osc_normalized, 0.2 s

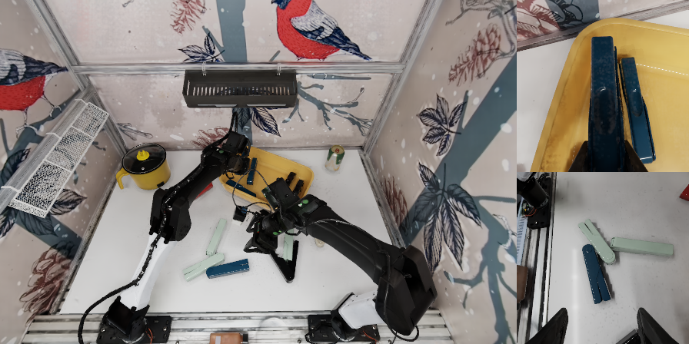R 203 -29 170, -4 68 -74, 99 -9 -13, 60. L 565 16 87, 58 -14 -81, -25 -97 -1, 26. Camera -128 -54 869, 65 -1 -76, -1 -100 0

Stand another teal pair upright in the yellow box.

[-0.041, 0.023, -0.134, -0.089, -0.039, 0.105, -0.33, -0.001, -0.002, 0.000, 0.000, 0.000, 0.000, 0.85]
